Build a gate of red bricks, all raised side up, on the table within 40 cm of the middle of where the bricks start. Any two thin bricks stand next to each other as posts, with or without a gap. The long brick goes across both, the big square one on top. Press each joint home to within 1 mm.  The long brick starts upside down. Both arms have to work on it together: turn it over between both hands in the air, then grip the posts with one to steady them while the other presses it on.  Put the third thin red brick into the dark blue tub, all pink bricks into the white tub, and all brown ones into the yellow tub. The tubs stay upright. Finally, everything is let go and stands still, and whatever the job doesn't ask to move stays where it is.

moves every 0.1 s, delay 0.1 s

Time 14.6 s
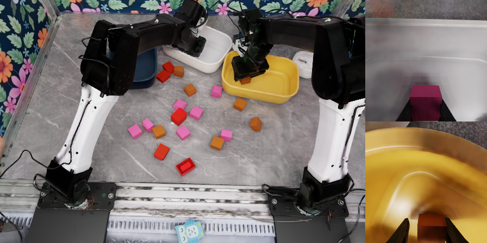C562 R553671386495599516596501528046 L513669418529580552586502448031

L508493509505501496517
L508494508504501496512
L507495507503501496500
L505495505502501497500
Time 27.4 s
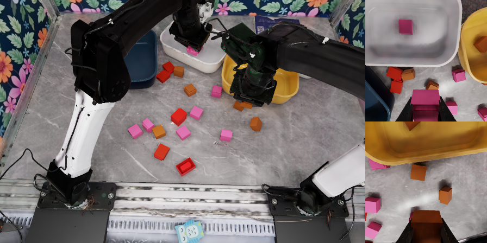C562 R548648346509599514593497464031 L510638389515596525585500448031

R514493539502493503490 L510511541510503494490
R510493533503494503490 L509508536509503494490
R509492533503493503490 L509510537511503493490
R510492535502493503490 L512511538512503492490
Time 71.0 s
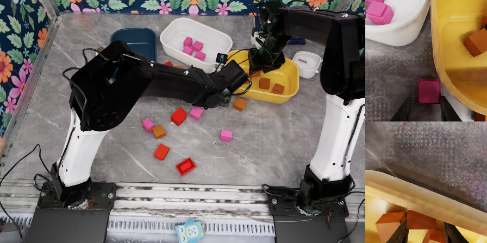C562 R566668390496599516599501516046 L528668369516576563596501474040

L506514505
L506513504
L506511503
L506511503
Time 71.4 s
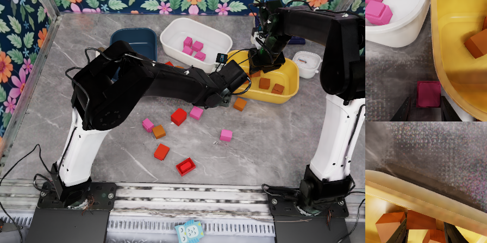C562 R566668390496599516599501516046 L528669370517576563596501473040

L504510502
L502506501499501500479
L501502501500501499479
L501499501500500499488
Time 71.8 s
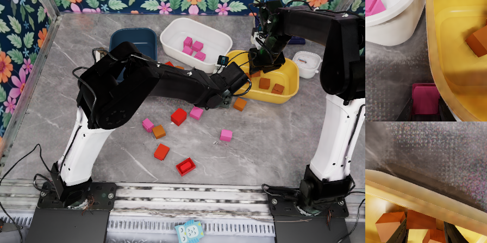C562 R566669390497599516599501516046 L529672370517577562596501472031

L501499500500500500488
L500500500500500500488
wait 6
L498487499
L497475500
R499486500 L488455501498499500490
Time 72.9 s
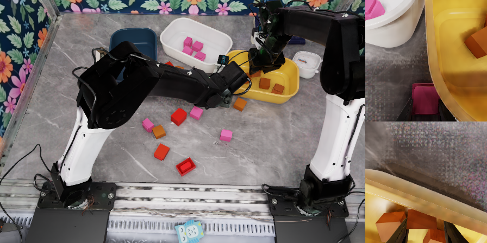C562 R566669390497599515599501516046 L529672370517577562596501472031

R498473498 L480436502497499500490
R491453494501499500505 L465426504496498500490
R484438489502498500505 L455428504495498500490
R475443480502497500500 L449453500493499502490
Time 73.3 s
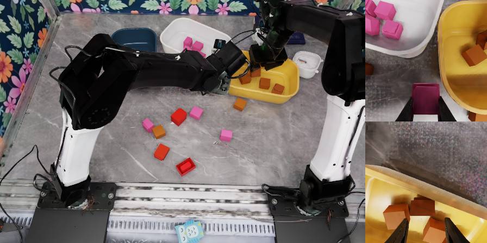C562 R566662390497599515599501516050 L524656373517578560597499474031

R469458473500496500500 L449475497491500504490
R468475467497497499500 L451489494490501505490
R480489477497499499500 L465498490492502505490
R480495478498500499500 L465499490493502504490
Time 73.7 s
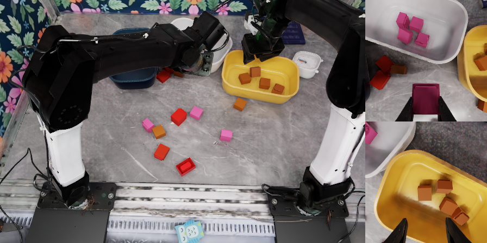C562 R555648383495598517597501523051 L509646377514582556597499478031

R477497477499500499500 L463497492494501502490
R471498472 L456496494494501502490
R476498478 L465493496496500501490
R477499478500500500500 L467493496496501501490
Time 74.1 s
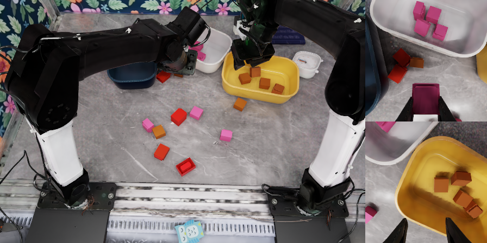C562 R546647377495599515597501526051 L498647378511585551598500479031

R477500477500500500500 L466495495495502501490
R472500473500500499500 L459497494494502501490
R475499480 L466496494495501501490
R475499480501500500500 L467495494495501501490
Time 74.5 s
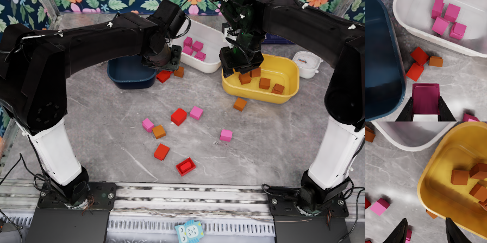C562 R536646368494599514595501530051 L485646381509587548598501481031

R476500479501501500500 L467496493495502501490
R472500475501500500500 L460496493494502501490
R476499481 L467496493495501501490
R476499481501500500500 L468495493495501501490
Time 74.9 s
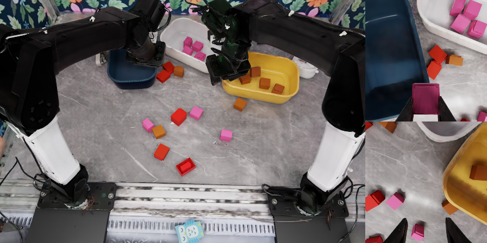C562 R526646361494599514594501533051 L473646383507589544599501483031

R476500480501501500500 L468497492495502501490
R471499476502500499500 L461496493494502500490
R476500481 L468494493496501500490
R476500481501500500500 L471494492496502500490
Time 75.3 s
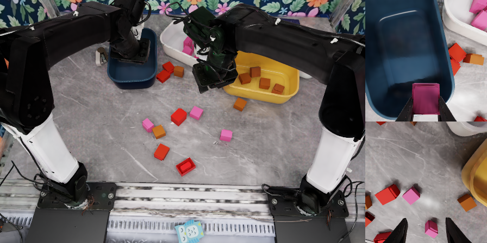C562 R519646355493599514593501536051 L464646384506591540599501484031

R475500482 L472494493495503500490
R469500479501501499500 L468493494495502500490
R474501483 L474492495497501500490
R474505483500500498500 L483492496498502500490
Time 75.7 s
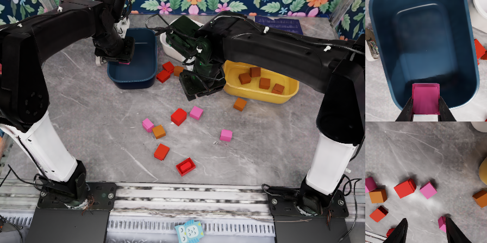C562 R510645349492599515592502538051 L453647385505593536599501485031

R475508482499501497500 L489493495497503500490
R469507479500500497500 L489493496497503500490
R476507483 L491494496
R476509482500500498500 L495498495
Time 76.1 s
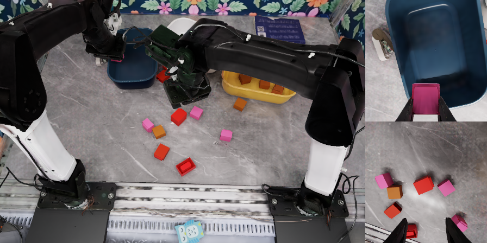C562 R499644341491599514591502542051 L448645386504593536599502484031

R475511482500501497500 L500500493
R469512479500500498500 L502500494
R475511483 L501499495
R482519486500500497500 L501499495
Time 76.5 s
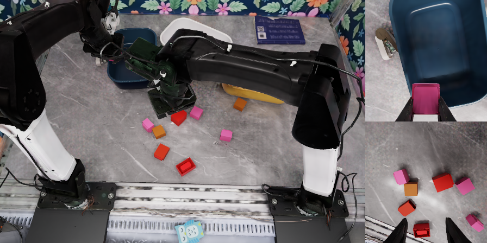C562 R491646336490599514590502544051 L447645385504594535599502483031

R486523493501501497500 L501499496
R486527495 L501499498
R484527496 L500498499
R485524496501500499500 L500498500
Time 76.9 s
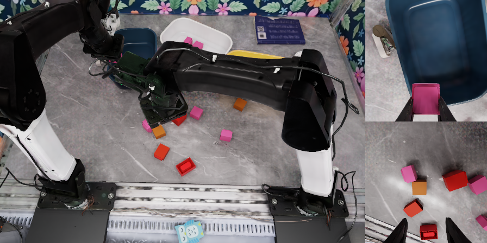C562 R487651332492599513589501545051 L448645384505594533598501482031

R489519499
R493518502
R495518502
R495520502
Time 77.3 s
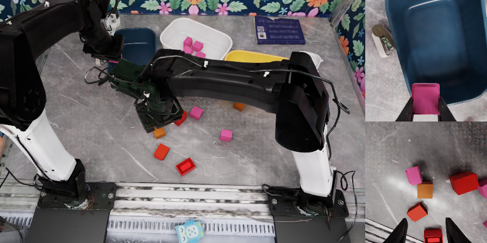C562 R485653331491599513589502546051 L448645384505594533598501482031

R497523502
R498525502
R498525502
R498521502
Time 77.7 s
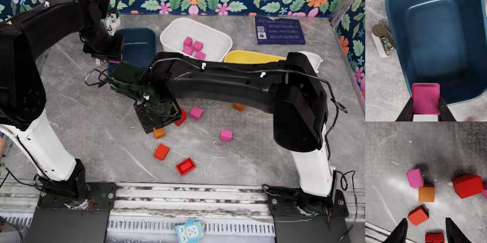C562 R484655332491599514589502546051 L448645384505594533598501482031

R499518502
R500515501
R500515501
R501515501
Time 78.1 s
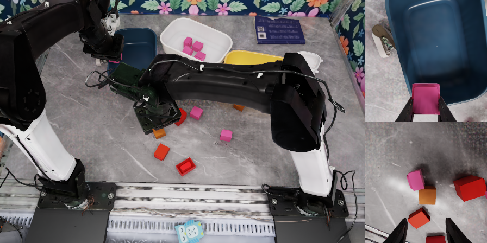C562 R484656332491599514589502546051 L448645384505594533598501482031

R501515501
R501513501
R500508501
R500502500
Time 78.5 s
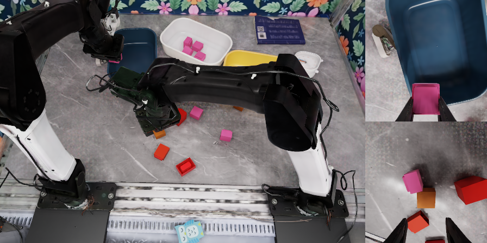C562 R484660332493599513589500545051 L448645384505594533598501482031

hold
hold
R500498499
R499498499
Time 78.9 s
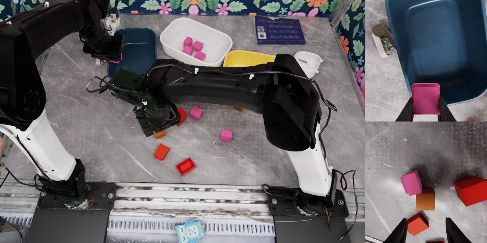C562 R484660332494599514589500545051 L448645384505594533598501482031

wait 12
R499509502
R498517503
R497520504
R499525504
R500528504500500500500
R501527504
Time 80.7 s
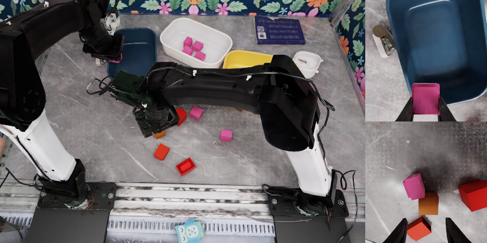C562 R483663333492599515589501545051 L448645384505594533598501482031

R501524504
R499520505
R499520505
R501521504
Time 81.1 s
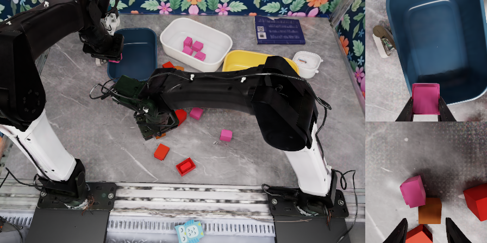C562 R482667333491598515589502545051 L448645384505594533598501482031

R502522504
R504520503
R504517503
R504515503
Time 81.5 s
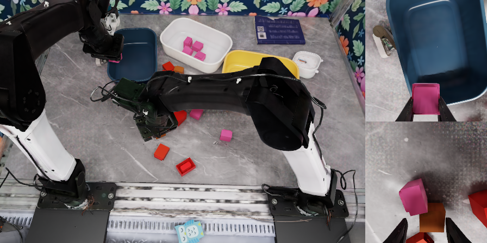C562 R482669333491598515589502545051 L448645384505594533598501482031

R504513503
R504513502
R504513502
R505513502
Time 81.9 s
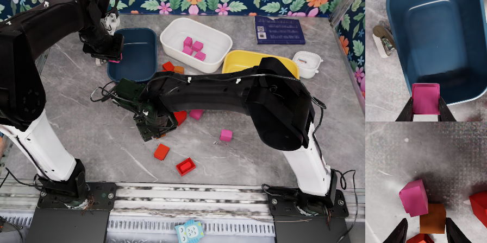C562 R481669333490598515589502545051 L448645384505594533598501482031

R505512502499499498468
R504507502499499498468
R501502502500499500483
R500501501500500500489
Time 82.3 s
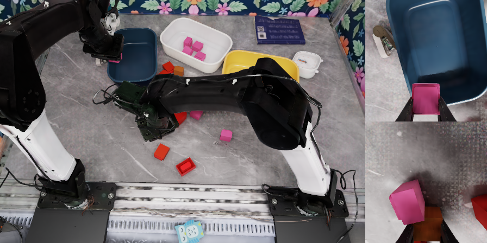C562 R482672333492599515589501545031 L448645384505594533598501482031

R500501501500500500489
R500501501500500500489
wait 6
R502491501
R503480501
R507471503
R509461504500501500490
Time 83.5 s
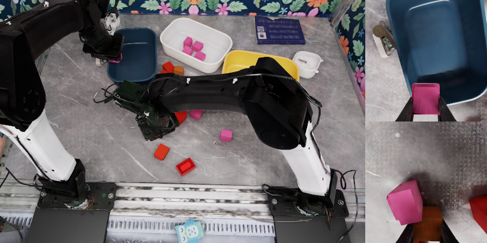C562 R483672334493599514589500545031 L448645384505594533598501482031

R512454506500502501490
R514449507500503502490
R518448509499504503490
R520450510499505504490
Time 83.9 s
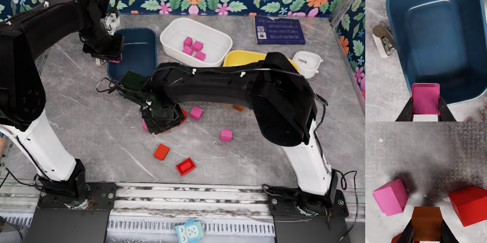C562 R488667337497599513591498542031 L448645384505594533598501482031

R522454509499505503490 L511500505501501499490
R523456507499504503490 L523500511502503499490
R521460505498503503490 L534500518503505499490
R519462503498502503490 L543503523503506499490
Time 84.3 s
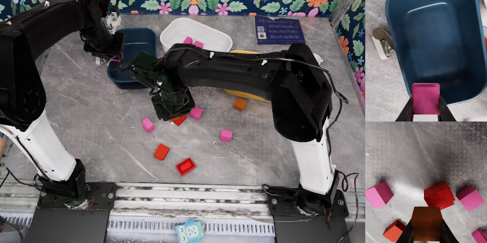C562 R496658343497599512594498535031 L452643386507593536598501479031

R517465502498502503490 L542508522501506499490
R516466501499502503490 L540511521500505499490
R516466502499502504490 L539509521500504499490
R516466503500502504490 L540509522501505499490
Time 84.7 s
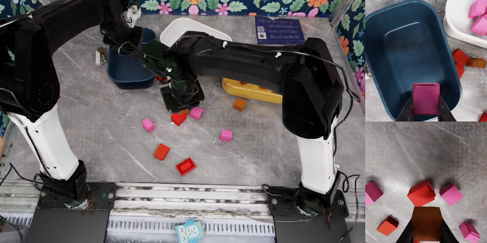C562 R502656345499599510595498531031 L464643392511592537596500472031

R517468504500502504490 L542509521501505499490
R518472503499502503490 L542510520501505500490
R518474502499502503490 L541511520501505500490
R520477502499502503490 L541511520501505500490
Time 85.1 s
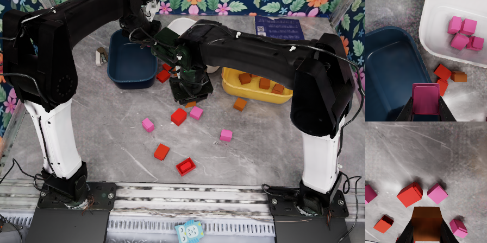C562 R507652349499600510596499527031 L477642399516590540594499465031

R520478501499502503490 L541512519500505501490
R520479501499502503490 L540513519500505501490
R519480501499501503490 L540515517499505501490
R520481502499501503490 L539517514498505502490
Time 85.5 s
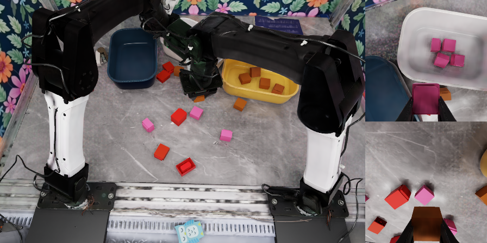C562 R514651353499600509597499522031 L493641407521587544591499458031

R520482501499501502490 L538518514498505502490
R520481502499502503490 L535529511498506502490
R520481502499502503490 L531541509498507502490
R518481501499502503490 L526547506498508503490
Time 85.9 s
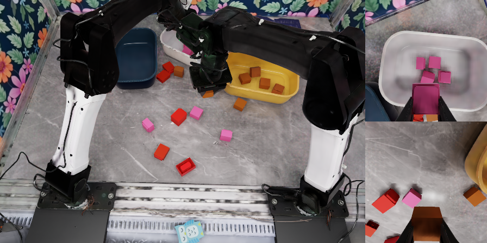C562 R520651357500600507598499519031 L503642412525586545588499453031

R520481502499502502490 L520552506499507502490
R523482503499502502490 L516552505500505501490
R517482500 L512541503501504500490
R519482501500501503490 L510541502500503501490
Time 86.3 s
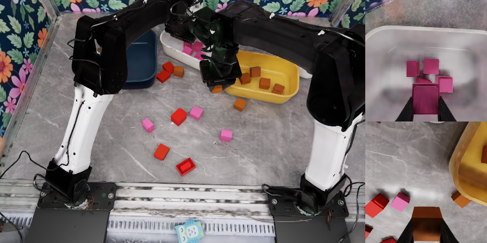C562 R528651360501600506599499514031 L507653414525587543586500450031

R520481502499502503490 L509540501
R524481504499502503490 L508535499
R528481508499504503490 L507531497498502501490
R527481508500503502490 L507526496498502501517
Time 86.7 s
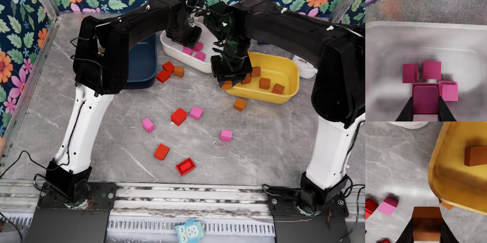C562 R536651364501600504600499510031 L507659415526586545586501449031

R524481508500503502490 L506523496498502501517
R523481508500502503490 L506523495497502502512
R523481510500502503490 L505522494497502502500
R523483511499503503490 L505520494497502502500
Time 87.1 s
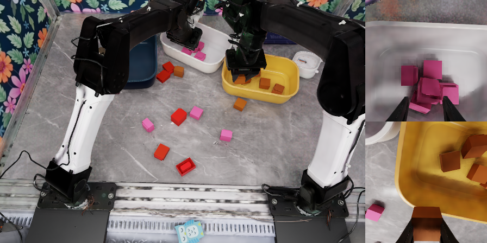C562 R547650369501600503600499503031 L508661415526586545586501449046

R522486512499503502490 L502515496497501501500
R519498510498504502490 L500507499
R517509507496504501490
R508518503497503502490
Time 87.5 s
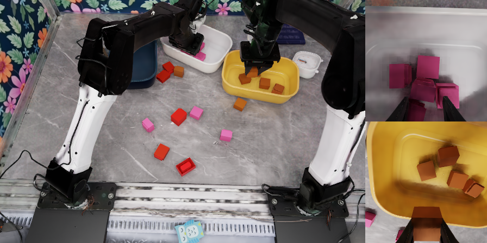C562 R556650374502600502600499497031 L509665414526587543585501448046

R500521500498502502490
R495519498
R493515499
R493509500501501503490
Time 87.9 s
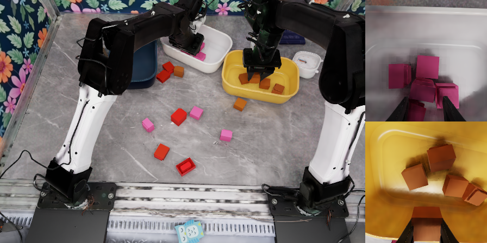C562 R559658374502600498600497494031 L510665414526587543585500448046

R493507500501501503490
R493505499 L501495501
R494505498 L501495501
R494505498 L501496501
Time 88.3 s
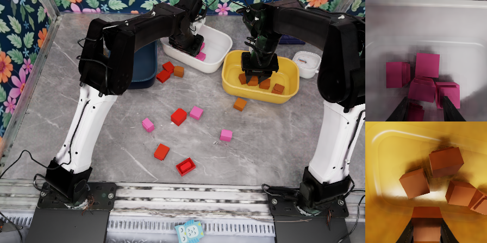C562 R558663375502600499600498494031 L509665413526587542585500447046

R494505498 L500497501
R494505497 L500497501
R494502497 L500498501
R495499497 L500498500
